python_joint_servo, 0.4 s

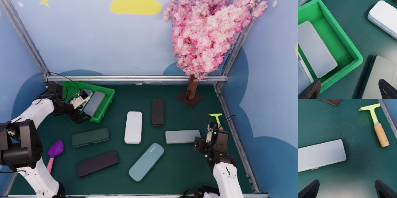R joints -11 49 26 -24 0 -2, 253 -357 101, 65 -14 -75, -20 -98 0, 92. L joints 8 105 80 -43 32 51, 421 271 126, 38 -49 -78, -77 -64 3, 92. Camera -132 -54 891, 65 -2 -76, -1 -100 2
right.servo_j([-0.190, 0.856, 0.450, -0.420, -0.006, -0.027])
right.gripper.move(0.092)
left.servo_j([0.137, 1.835, 1.391, -0.743, 0.566, 0.895])
left.gripper.move(0.092)

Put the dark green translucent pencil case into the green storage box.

left.servo_j([0.196, 1.763, 1.242, -0.819, 0.732, 1.271])
